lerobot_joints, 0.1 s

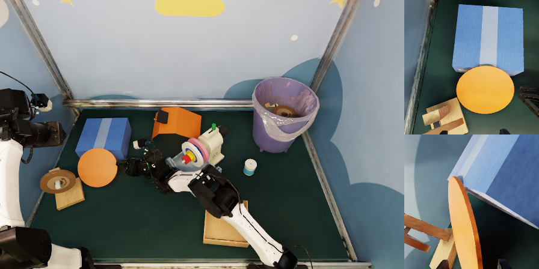R joints 51 151 103 39 -21 50, 391 266 69, 31 94 -15, 52 -30 -80, 36. L joints 20 83 98 -68 7 8, 336 400 313, 61 8 -79, 13 -99 0, 39. Camera -133 -43 882, 64 -2 -76, 0 -100 2
{"right_j1.pos": 50.9, "right_j2.pos": 150.7, "right_j3.pos": 102.8, "right_j4.pos": 38.6, "right_j5.pos": -21.4, "right_j6.pos": 50.4, "right_grip.pos": 39, "left_j1.pos": 19.7, "left_j2.pos": 82.6, "left_j3.pos": 98.4, "left_j4.pos": -68.3, "left_j5.pos": 7.1, "left_j6.pos": 8.3, "left_grip.pos": 41}

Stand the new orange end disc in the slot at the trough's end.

{"right_j1.pos": 50.9, "right_j2.pos": 151.5, "right_j3.pos": 104.4, "right_j4.pos": 37.0, "right_j5.pos": -21.8, "right_j6.pos": 50.2, "right_grip.pos": 45, "left_j1.pos": 19.7, "left_j2.pos": 82.6, "left_j3.pos": 98.4, "left_j4.pos": -68.3, "left_j5.pos": 7.1, "left_j6.pos": 8.3, "left_grip.pos": 41}
